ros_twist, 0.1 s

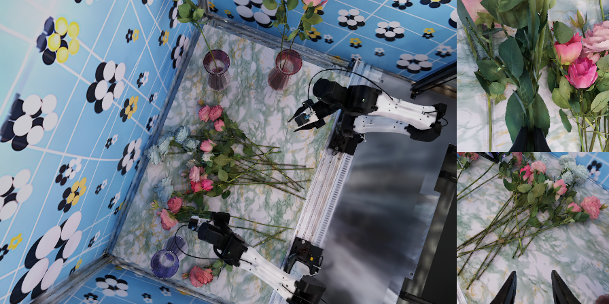R 243 -193 234, 49 58 -65, 77 -64 1, 35. L 397 228 103, 41 -23 -88, 14 -94 31, 5. Camera 405 40 1210, 2 -6 -100, -93 -36 0

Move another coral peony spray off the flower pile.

right_twist: {linear: {x: 0.000, y: 0.000, z: 0.000}, angular: {x: 0.00, y: 0.00, z: 0.00}}
right_gripper: {position: 0.036}
left_twist: {linear: {x: 0.005, y: -0.001, z: -0.070}, angular: {x: -0.04, y: 0.11, z: 0.00}}
left_gripper: {position: 0.000}
